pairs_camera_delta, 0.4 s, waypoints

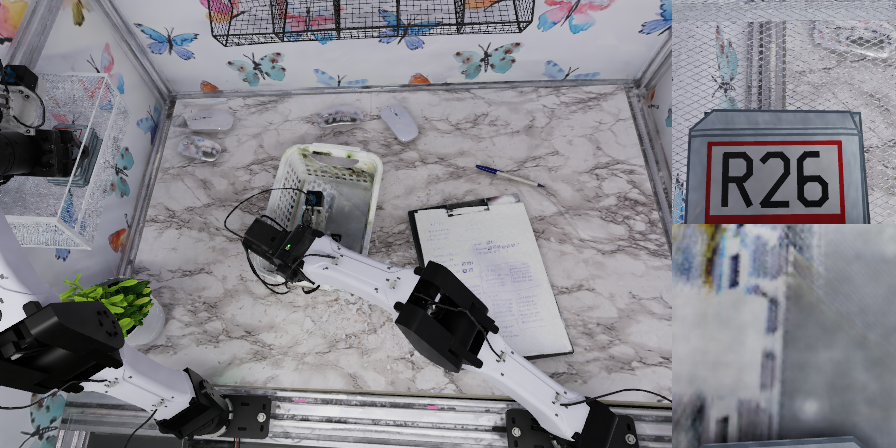R -31 39 910, 19 -16 97, 98 8 -18, 57. L -432 -115 685, 2 -19 98, 100 5 -1, 65. Camera 854, -11 -41 -90

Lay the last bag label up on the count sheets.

R: position x=-17 y=-57 z=-90 rotation rx=+2.3 ry=-9.0 rz=+0.4 grip=-11 | L: position x=+37 y=-7 z=-115 rotation rx=+25.0 ry=+8.2 rz=-1.5 grip=-1
